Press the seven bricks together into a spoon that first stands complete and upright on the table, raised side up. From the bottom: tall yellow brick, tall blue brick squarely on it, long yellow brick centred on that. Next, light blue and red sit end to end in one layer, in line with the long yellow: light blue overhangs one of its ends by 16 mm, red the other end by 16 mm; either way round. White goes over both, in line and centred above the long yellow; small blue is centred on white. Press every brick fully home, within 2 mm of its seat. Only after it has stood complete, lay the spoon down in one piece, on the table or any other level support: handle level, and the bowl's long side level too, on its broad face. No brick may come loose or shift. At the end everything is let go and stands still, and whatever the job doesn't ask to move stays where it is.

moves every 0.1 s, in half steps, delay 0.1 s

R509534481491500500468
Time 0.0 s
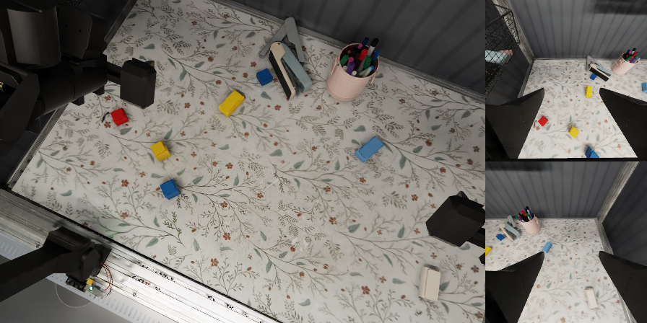C574 R591616268532565569591499459087 L452613331531562572592499461087

R515566460482500499468
R522598442468496502482
R524610432460494503500
R523616426455490507500
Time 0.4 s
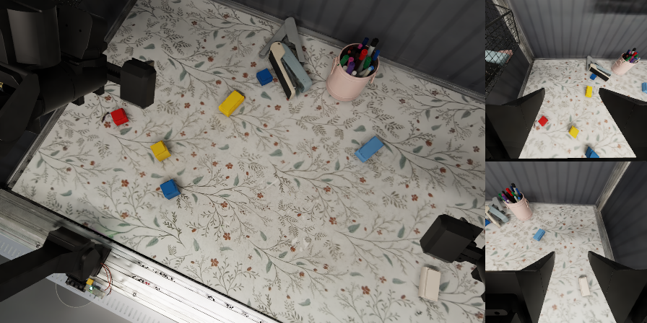C574 R595630259531575558591493460054 L452613331531562572592499461086

R523618426455488512500
R524616427457486517500
R524616427462488522500
R521612435471492522500
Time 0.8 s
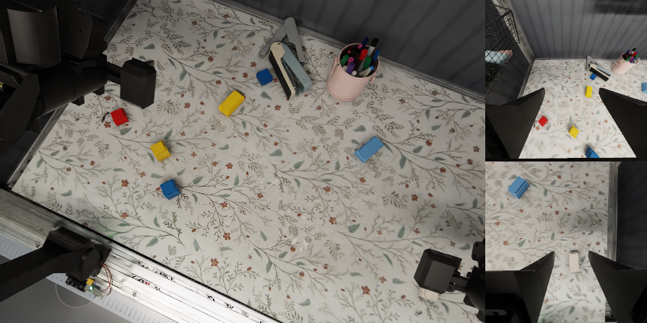C574 R599650246522590537594490468053 L452613331531562572592499461086

R520606443477498522500
R513582461484500514500
R509558476493498508500
R504528494
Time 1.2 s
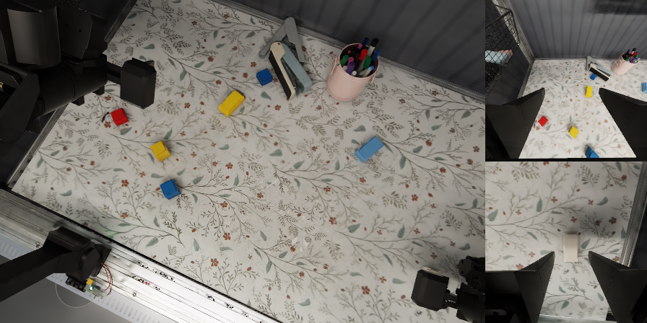C574 R603672234507598520596499473053 L452613331531562572592499461086

R504510498
R499500503
hold
hold
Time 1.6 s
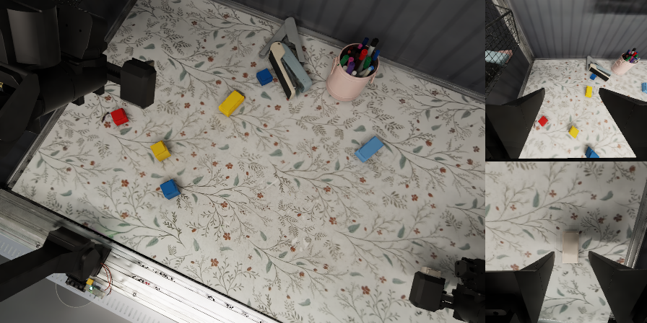C574 R603674233506598520596500474053 L452613331531562572592499461086

R501524506500502500500
R501552511
R500552509
R502536504
R501516502
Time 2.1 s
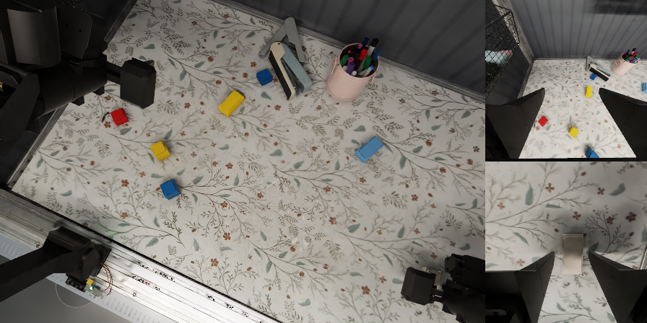C574 R603682235506598520596500473053 L452613331531562572592499461086

R500506500
hold
hold
R500500500500502500460
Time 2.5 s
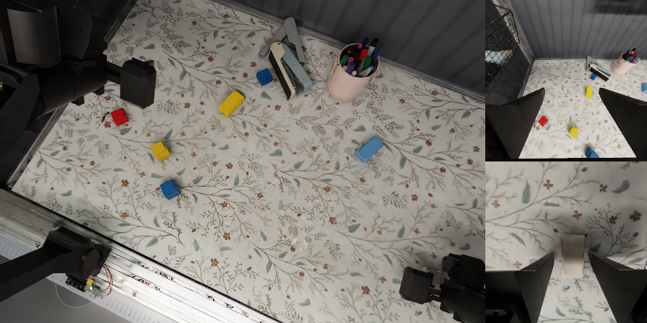C574 R603684235506598520596500473053 L452613331531562572592499461086

R500498500500500500460
R500500500500500500461
R501498502500500500473
R498500501500500500473
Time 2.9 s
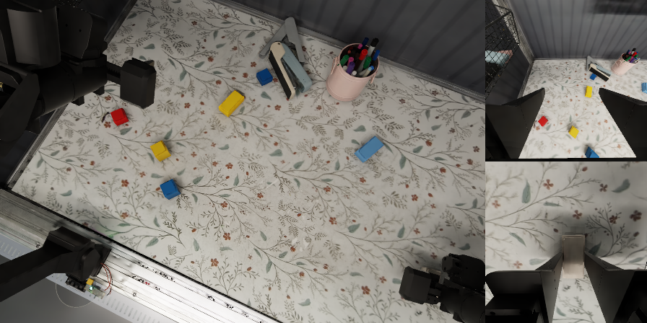C574 R603684235506598520596500472028 L452613331531562572592499461086

R500500500500500500473
R489472520
R481446540498496501490
R463444583498500501490
R450462611497504503490
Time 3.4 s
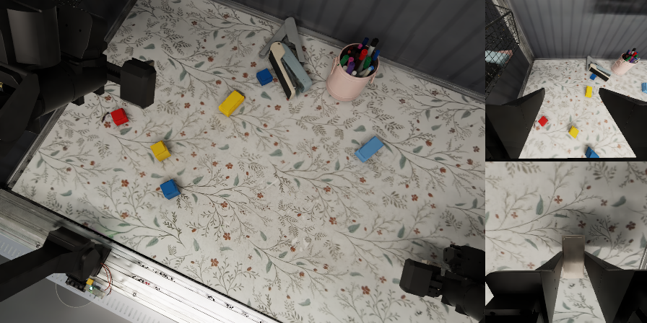C574 R600677241505598519596500474028 L452613331531562572592499461086

R442474628496516502490
R443480625495528502490
R444484627496538500490
R444488629500546500490
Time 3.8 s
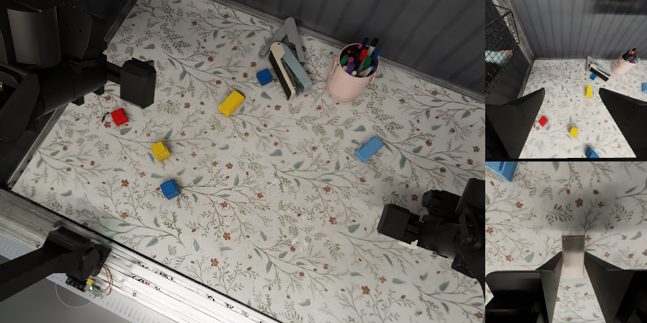C574 R590673262506599516593500464028 L452613331531562572592499461086

R443492630504548498490
R444494629503548497490
R446500622504542498490
R449504614505536498490
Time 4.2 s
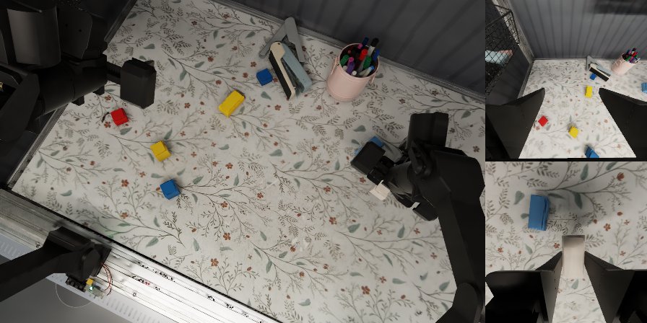C574 R577671291513598513575499434028 L452613331531562572592499461086

R463512583505524498490
R474518558504514498490
R490514527
R500504509
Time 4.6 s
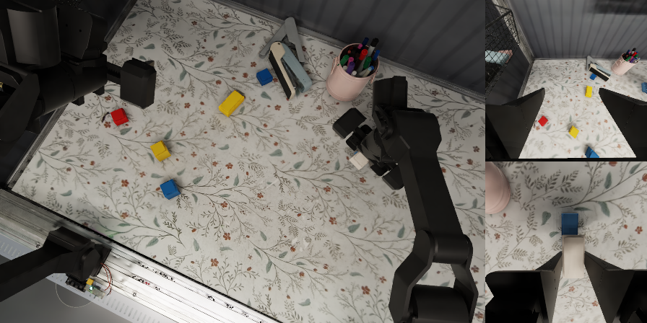C574 R571674306516598514565500424028 L452613331531562572592499461086

hold
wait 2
R510500507498500501490
R520502515
R523506516498502501490
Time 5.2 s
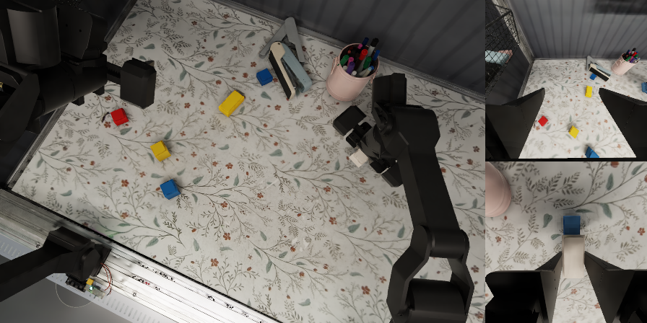C574 R572674308517598513564499423028 L452613331531562572592499461086

R518510516
R511512510
R504512505
R498512501
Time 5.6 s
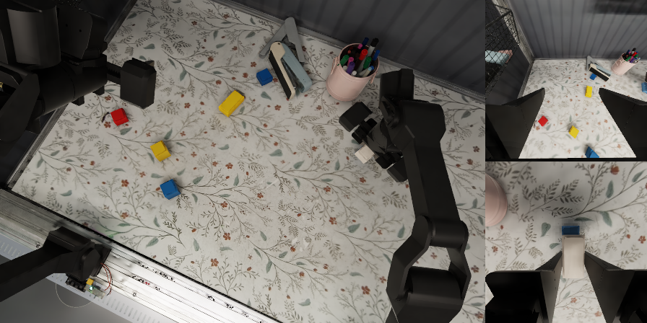C574 R575676311517598512563499422028 L452613331531562572592499461086

R497512499
R502508499
R506508499
R500510500
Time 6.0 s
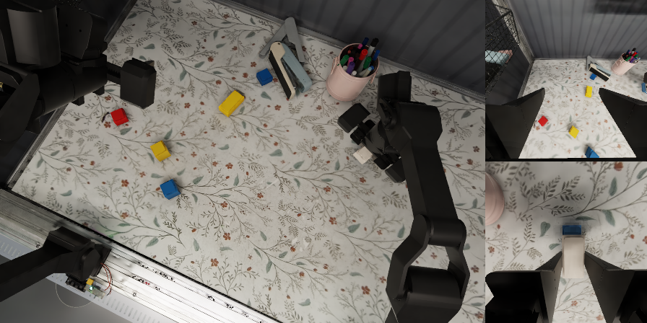C574 R575678311516598512563499423028 L452613331531562572592499461086

R496516500
R497518499
R499520498
R499504498
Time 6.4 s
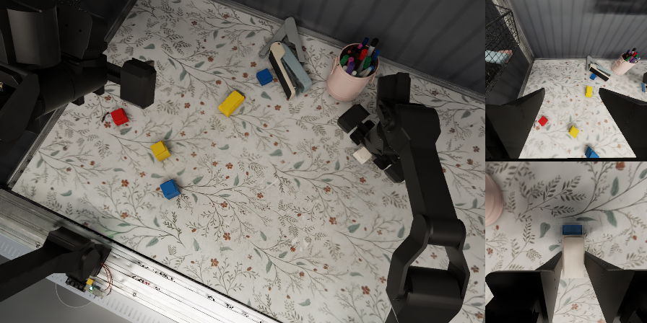C574 R575679311517598513563499423028 L452613331531562572592499461086

R498494496
R499496498
hold
hold
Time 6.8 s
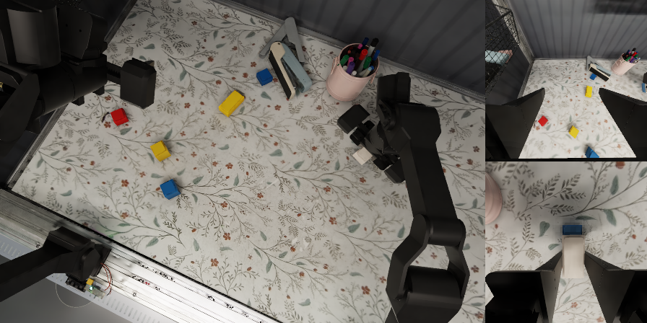C574 R575679311516598512563499423028 L452613331531562572592499461086

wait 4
R479472498500496500490
R459446497500494500490
R413448498500480500490
R380470493500468500490
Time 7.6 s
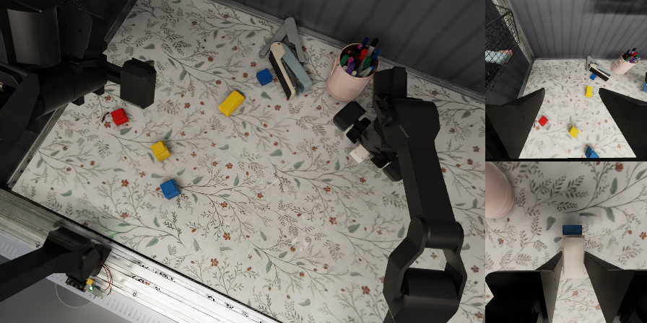C574 R569673310516598512566499425028 L452613331531562572592499461086

R361492495500462500490
R362500493500462500490
R368508494502462499490
R372516495502464499490
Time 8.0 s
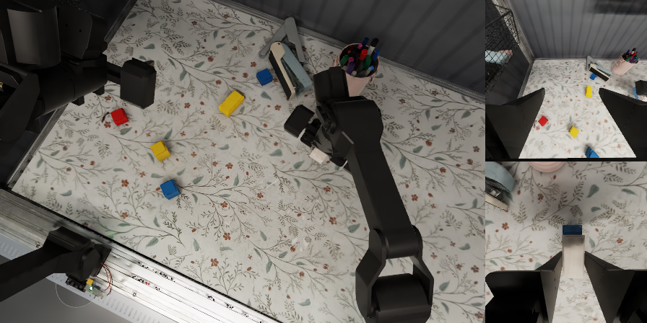C574 R546671309513598516581499441028 L452613331531562572592499461086

R402528497500474500490
R437538496500484500490
R473532499500492500490
R491522500
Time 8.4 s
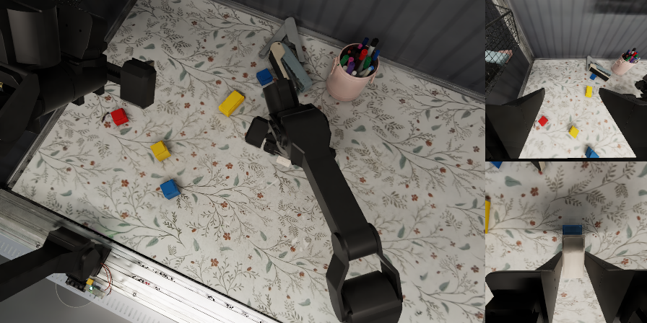C574 R525677308509598518591499458028 L452613331531562572592499461086

R499510498
hold
hold
hold
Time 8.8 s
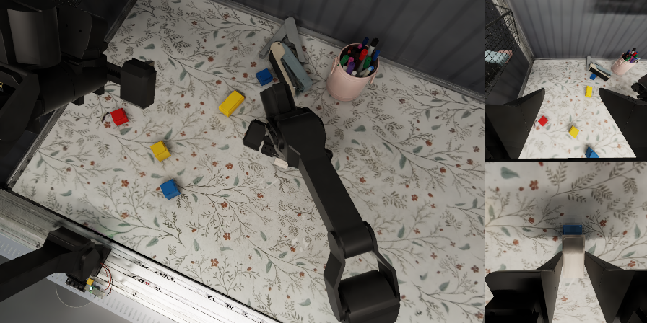C574 R525679308509598518591499459028 L452613331531562572592499461086

R500500500500500500527 L526524514499508503468
R500500500500500500527 L550546528495516504468
R506464489500500500526 L576570542492522510481
R509430476500496500505 L586578549491526513500
R531420444500490500500 L593582550489530514500
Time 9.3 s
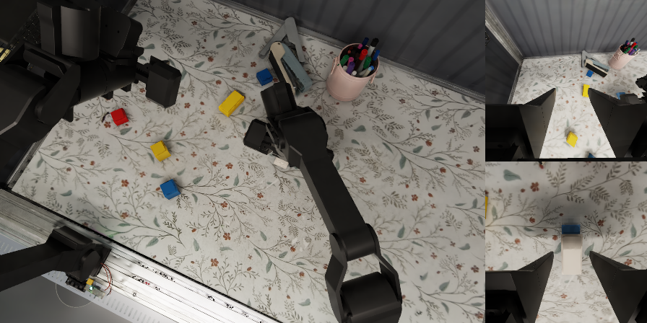C574 R525677308509598518591499459057 L460621335535566567588501453051

R553434414500484500500 L589578550489530514500
R569456396500478500500 L590580549487530515500
R570464393500476500500 L591578551489530514500
R572476392502476499500 L591578551488530512500
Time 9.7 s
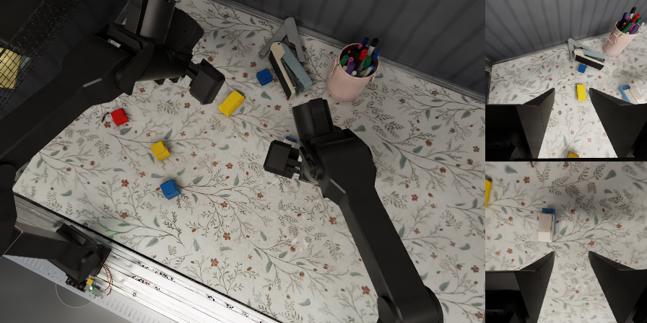C574 R536662290507598519596499471053 L481640346541576551575504434053

R573480390503476501500 L590580549488530512500
R573484390503480501500 L590580549488528512500
R575488389502486499500 L590582549490526511500
R569490396504494498500 L580578545491522509500
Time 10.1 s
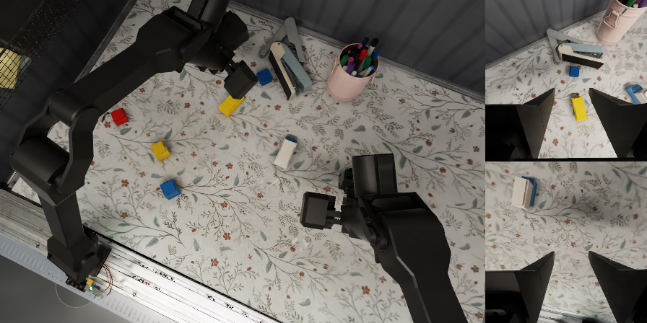C574 R551657267503598521599500485053 L499657356543583535559503420053

R566492404504500498500 L576572540492520506500
R550496427502506499500 L554558531495512504500
R535498447502508499500 L535544519497508503500
R514500474 L514522511
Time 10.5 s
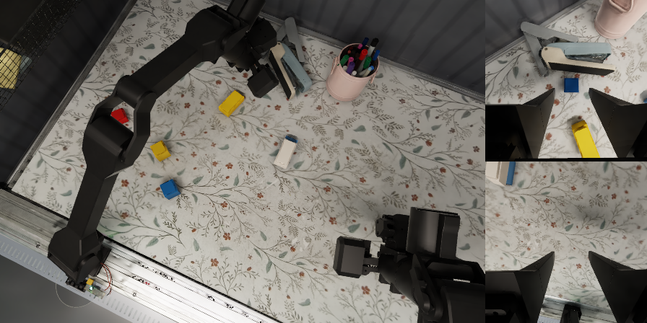C574 R563656250504597523599500484053 L511671362543587525549501413053

R506500493 L504506505
hold
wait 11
L509528500
L518556501502500499500
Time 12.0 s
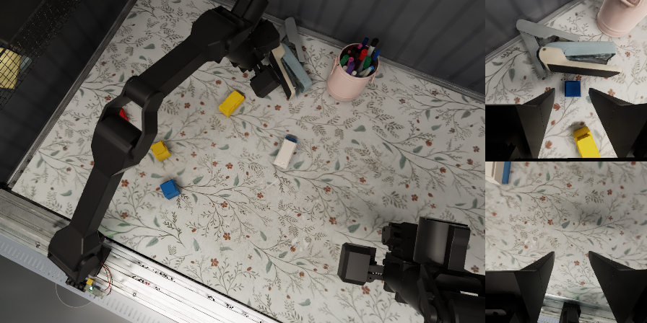C574 R565656248505597524598500482053 L513674363543587525548501412054

L516552501
L510536502
L503514503
L501504502
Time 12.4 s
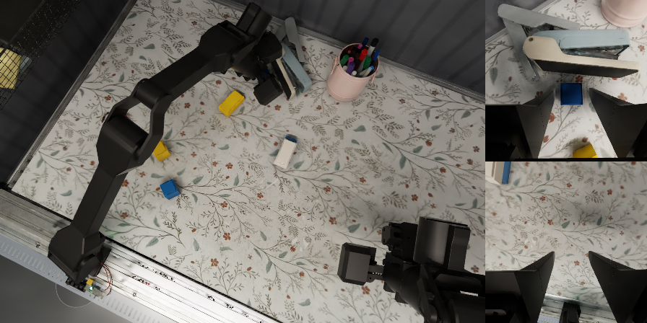C574 R565656248505597524598500482053 L515683363544586525548501412054

hold
hold
L500500500500500500460
L500498500499500498460
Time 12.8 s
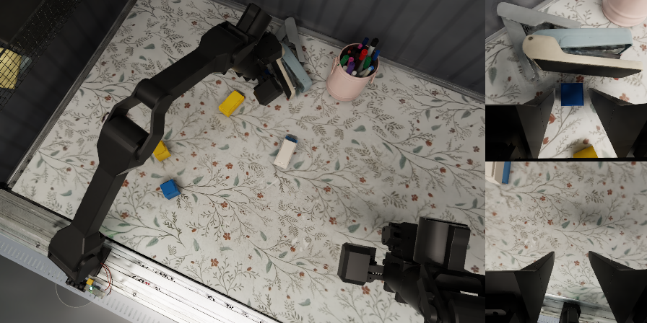C574 R565656248505597524598500483053 L515683363544586525548501412046

L500500500500500500460
L499500503500500500473
L500500500500500500473
L500498500500500500473
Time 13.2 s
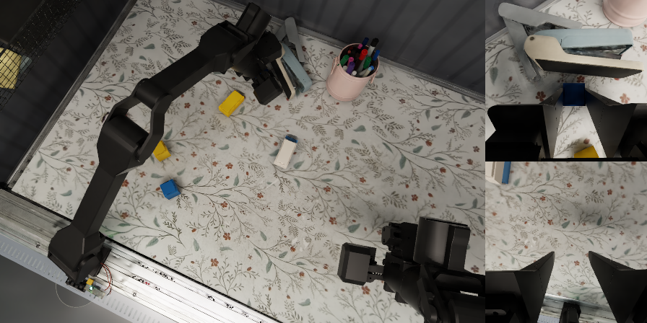C574 R565656248505597524598500483053 L515683364544586525548501412028

L505472482498498501490
L507446466498494501490
L513442424493480503490
L516456391490466507490
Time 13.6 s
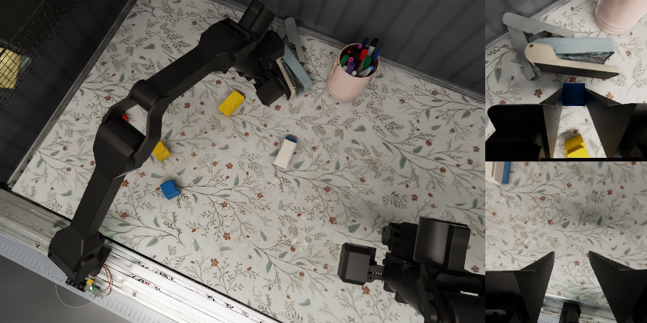C574 R565656248505597524598500483053 L516678361543587525550501413028

L520472374490452507490
L519476373494446505490
L518482375498444501490
L519484373501446497490
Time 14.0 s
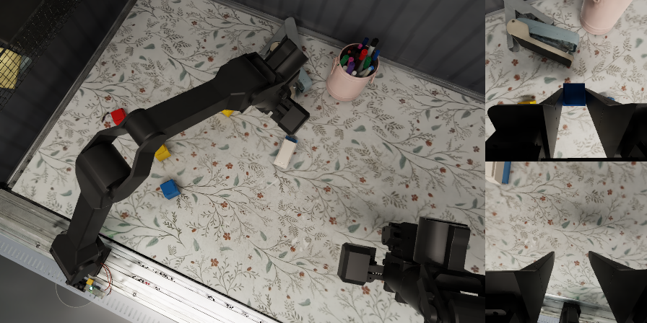C574 R565656248505597524598500483053 L520669334528590533576501435028

L519494379504458494490
L517498389506468493490
L512508420506482495490
L509514448505492496490
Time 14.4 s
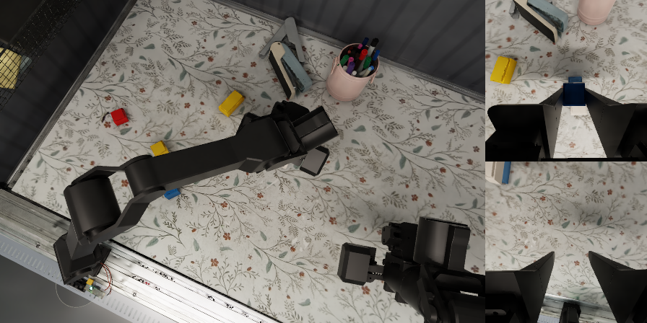C574 R565656248505597524598500483053 L524668311520588544590501457028

L503514479
L501504493
hold
hold
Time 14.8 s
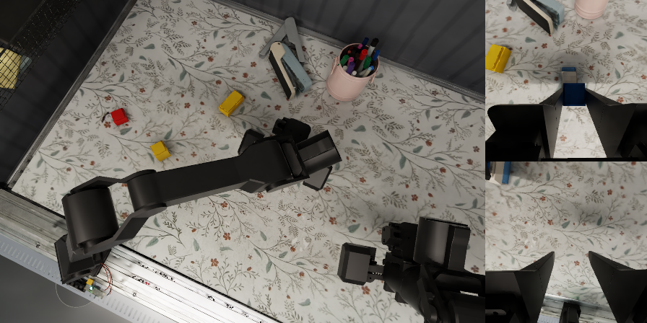C574 R565656248505597524598500483053 L525669306520587546591500459028

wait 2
L499502507
L500504515501498502490
L501508517
L503510516
L502512508
L502512504
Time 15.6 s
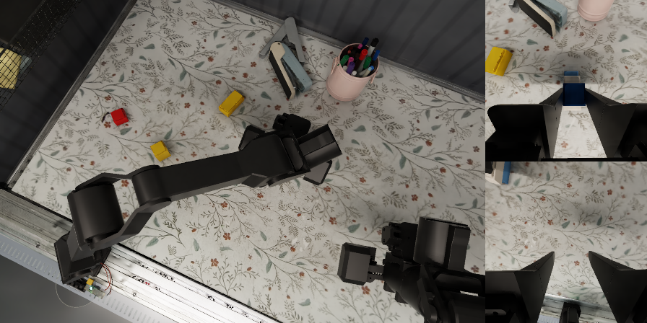C574 R565656248505597524598500483053 L525670309519586546592501460028

L501512502
L499512503
L499510498
L502508495
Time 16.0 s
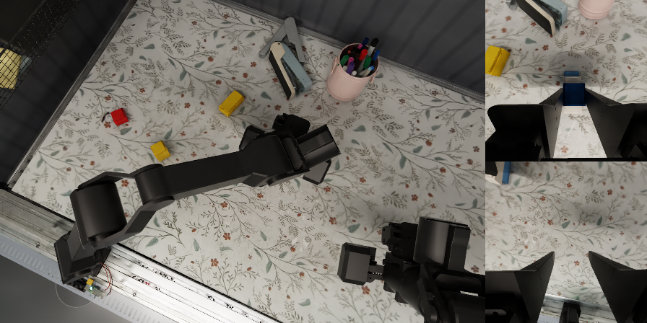C574 R565656248505597524598500483053 L526672310520586547592501460028

L499516498
L497516503
L500520500
L498520501
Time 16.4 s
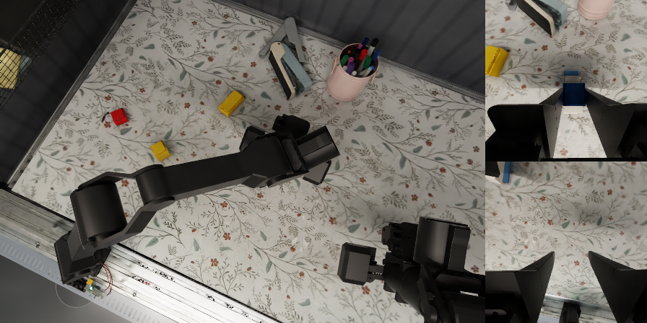C574 R565656248505597524598500483053 L526673310520586547592500460028

L497508497
L497496497
hold
hold
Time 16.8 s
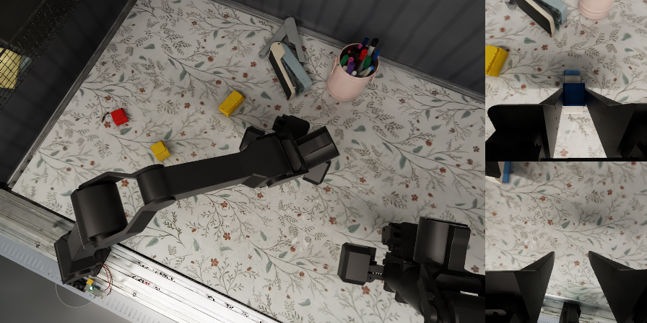C574 R565656248505597524598500483053 L526673310520586547592501460028

L500504500
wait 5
L481476506
L461450511500496500490
L420450523500488500490
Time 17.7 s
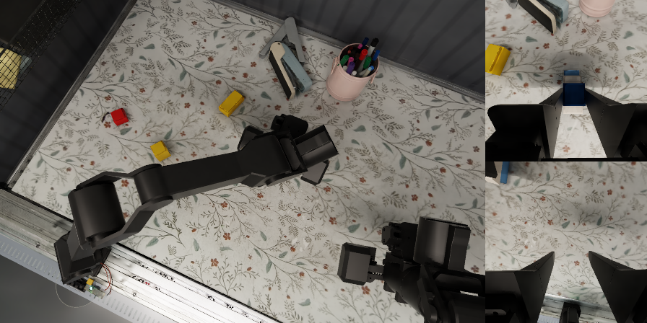C574 R565656248505597524598500483053 L523671310519587546592501461028

L390466528502480499490
L371482535500476500490
L373486534500476500490
L373488534500474500490
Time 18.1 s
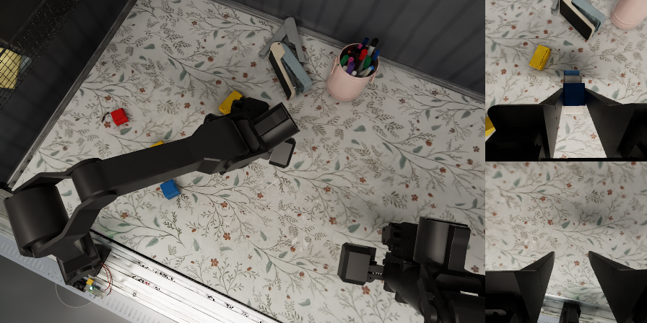C574 R565656248505597524598500483053 L505665315513587548596502471028

L373492534500470500490
L373492534500468500490
L373494534502466499490
L371496535502464499490
